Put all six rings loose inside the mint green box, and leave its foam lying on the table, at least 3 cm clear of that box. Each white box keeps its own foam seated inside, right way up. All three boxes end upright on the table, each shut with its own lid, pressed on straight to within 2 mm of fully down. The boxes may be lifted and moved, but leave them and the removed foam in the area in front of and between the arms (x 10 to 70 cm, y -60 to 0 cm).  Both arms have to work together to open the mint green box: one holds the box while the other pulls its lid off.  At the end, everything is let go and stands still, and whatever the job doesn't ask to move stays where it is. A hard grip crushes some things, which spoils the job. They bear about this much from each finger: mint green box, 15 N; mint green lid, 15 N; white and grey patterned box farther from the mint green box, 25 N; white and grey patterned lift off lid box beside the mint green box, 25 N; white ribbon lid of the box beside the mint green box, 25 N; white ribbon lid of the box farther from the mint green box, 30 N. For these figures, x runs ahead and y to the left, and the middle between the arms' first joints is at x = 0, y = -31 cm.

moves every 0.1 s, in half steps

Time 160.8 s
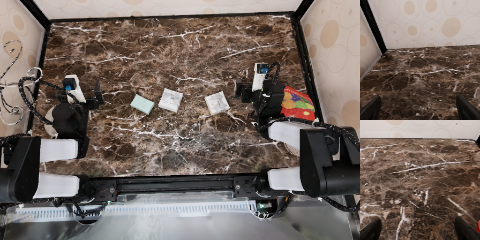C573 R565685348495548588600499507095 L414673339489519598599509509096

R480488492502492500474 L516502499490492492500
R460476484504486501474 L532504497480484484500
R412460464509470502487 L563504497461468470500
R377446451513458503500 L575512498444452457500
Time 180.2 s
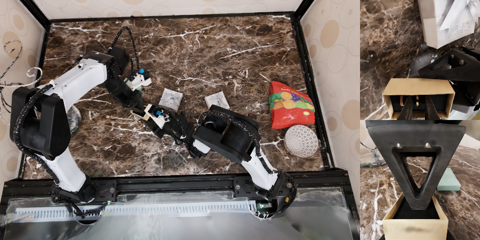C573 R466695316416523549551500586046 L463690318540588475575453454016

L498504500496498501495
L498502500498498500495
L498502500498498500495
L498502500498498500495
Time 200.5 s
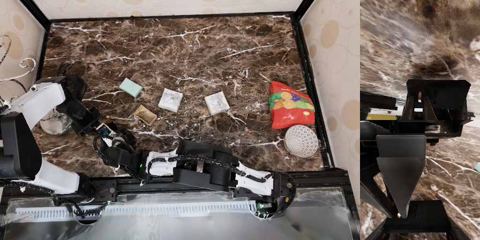C573 R433697298437543565572499570070 L428695296528591469573500568011

L497502505502502502495
L498500502502500502495
hold
hold
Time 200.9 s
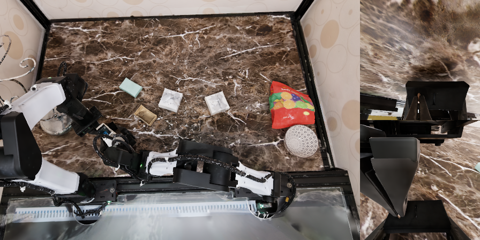C573 R433697298437543565571499570070 L427695296528591470574500568002

hold
hold
L500500500500500500507
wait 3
L497488505
L493476508
L483464518
L475452528
L486438532503512503500
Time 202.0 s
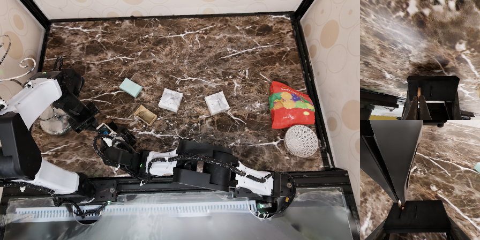C573 R433697298437543565572499570070 L426692299527592471574500567002

L500432527499522506500
L528436514501552514500
L547442510504576520500
L575458516511596524500
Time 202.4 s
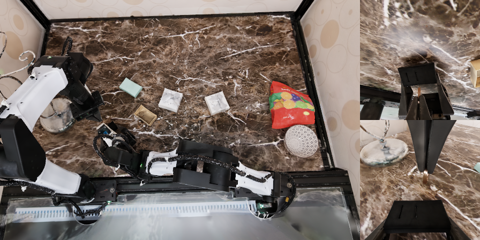C573 R433697298437543565572499570070 L431681306511596474590501544002

L591470525518602525500
L596490537520602524500
L594502545524600524500
R500506500 L578518551525594523500
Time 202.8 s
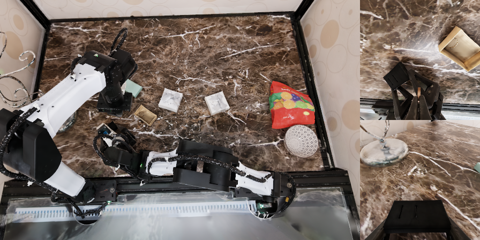C573 R433697298437543565572499570070 L449680310489598485599510490002

R500512500 L569528555527592523500
R500512498500498500523 L554536552528580514500
R500508498500498500523 L546540551526570509500
R500504498500498502514 L532538542521554504500
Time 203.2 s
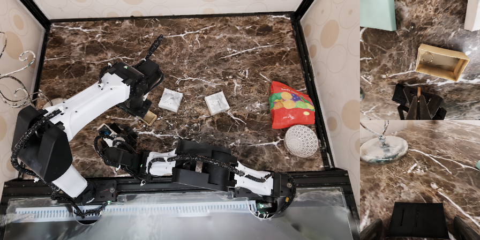C573 R433698298437543565572499570092 L459685314480598504586519453002

L524536534517540502500
R505478495 L514524528513524501500
R510458490 L511514520508514500500
R519432482 L506508517504508501500
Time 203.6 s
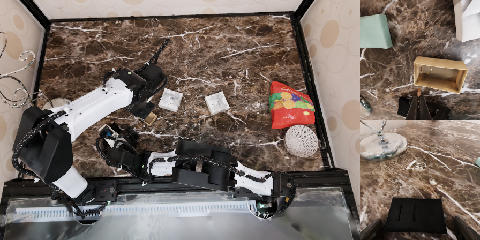C573 R435700298438545565571497570093 L461688317480597511579523444002

R522398477 L503508512
R536394459497510503500 L502508508
R555412443489516498500 L502506508
R595450428481530486500 L501506506
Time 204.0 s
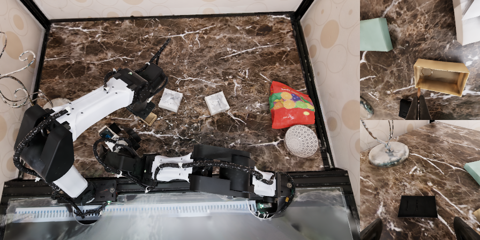C573 R439689293438545565572499569093 L461688318480597512578523443002

R631482425473538477500 L501502504
R661494442463552471500 L503500503
R681494459455560471500
R695492482450566470500
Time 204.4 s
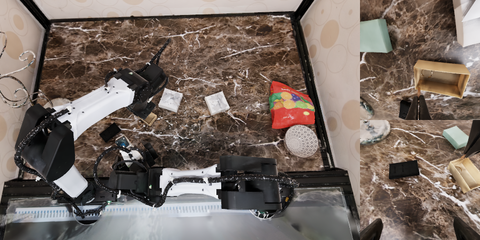C573 R456688281455563564583502556093 L461689318480597512578524442002

R703492493448568468500
R703496511441568472500
R704500527437568473500
R698502553434568478500
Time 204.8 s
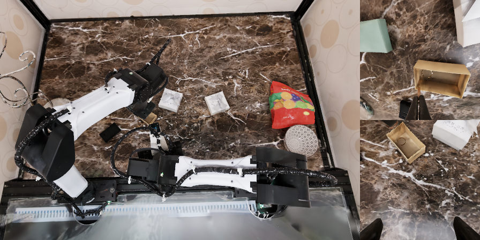C573 R486687285486585551598504521093 L461689318480597512578524442002

R681498559431564484500
R658496566432558490500
R638496570433552494500
R609494570440540499500
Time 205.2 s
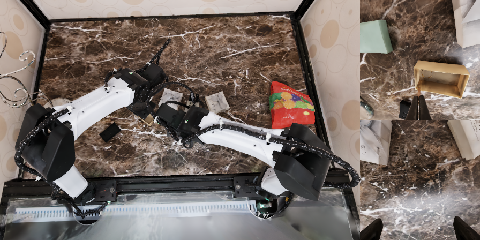C573 R510688302502597524598502482093 L461689318480597512578524442002

R579486571449526503500
R550488559460514505500
R539492547466506503500
R528492525474502502500
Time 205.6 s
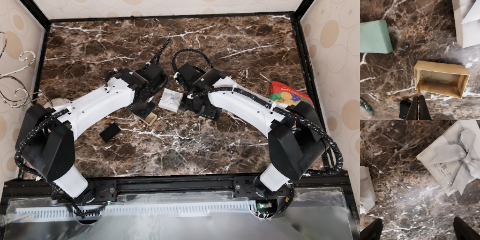C573 R518688316500600508594503467093 L461689318480597512578524442002

R521488514478500501500
R516488499483498498500
R514486489487496497500
R513488483491496496500
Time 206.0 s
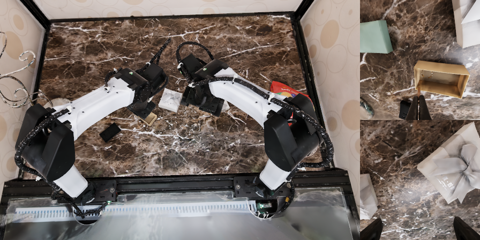C573 R518688319498600502594502466093 L461689318480597512578524442002

R513488483491496496500
R511488485493496495500
R511488485493498495500
R510488490495498495500
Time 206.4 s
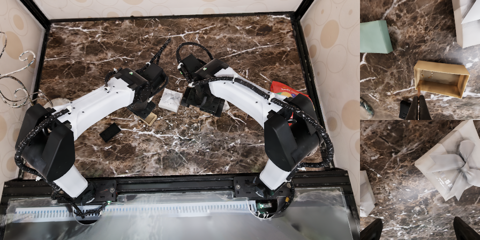C573 R519687318499600500595501467093 L461689318480597512578524442002

R509490492
R505494495
R503496497
hold
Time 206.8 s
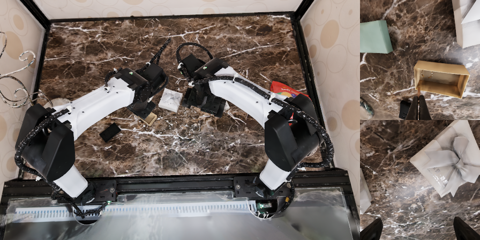C573 R520686317501600498595499468093 L461689318480597512578524442002

R500498502
R499498504
R499498504
R499498504
R499498504
R499498504
R499498504
R499498504
R499498504
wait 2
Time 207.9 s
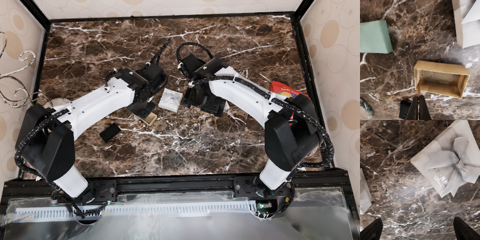C573 R520686317501600499595499468093 L461689318480597512578524442002

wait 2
L500512500
L500526500
L500542498
L498554498
L497554497
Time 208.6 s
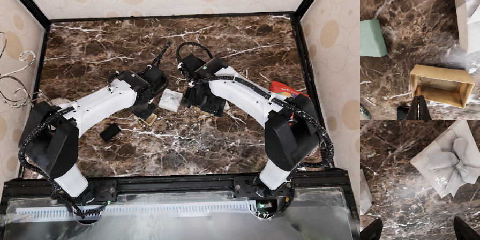C573 R520686317501600499595499468093 L461694318479597512578524442002

L500546498
L500530500
L500518500
L500512500
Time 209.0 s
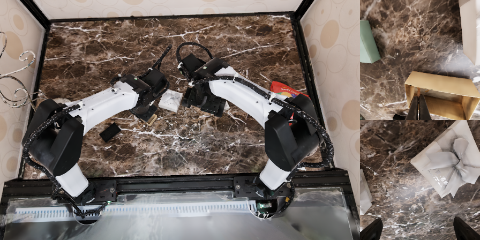C573 R520686317501600499595499468093 L461697319480597512578524442002

L497512497
L495512495500500500514
L495512495500500500507
L495508495
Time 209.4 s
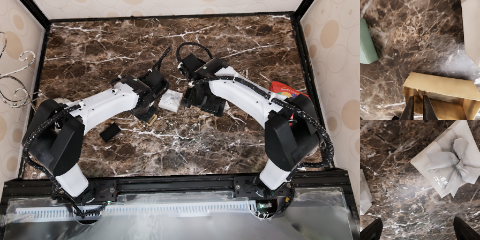C573 R520686317501600499595499468093 L461698318480597512578524442010

hold
hold
hold
hold
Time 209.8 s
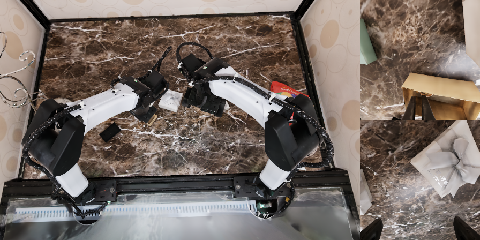C573 R520686317501600499595499468093 L461699318480597513578524442008

L503478497
L509456494
L518444488507504492500
L530434487515504483500
L543444480524506468500
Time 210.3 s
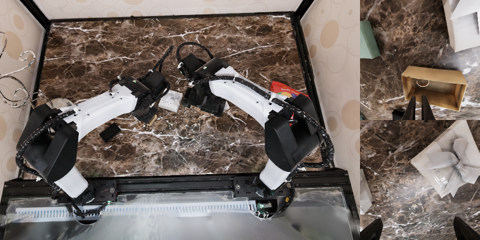C573 R520686317501600499595499468093 L463693316483597516577523441008

L551464473530508459500
L570480464541512444540
L591482466552516429540
L609474474561518415540
